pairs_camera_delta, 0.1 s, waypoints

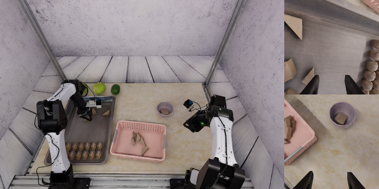R 249 145 802, -35 23 91, 78 -47 42, 55. L -329 142 961, 33 78 53, 20 49 -85, 40. Camera 887, -2 -67 -74

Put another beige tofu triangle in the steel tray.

R: position x=+0 y=-1 z=-1 rotation rx=-0.1 ry=+0.1 rz=-0.1 grip=+1 | L: position x=+119 y=+17 z=-71 rotation rx=+0.3 ry=-13.6 rz=-4.5 grip=+1
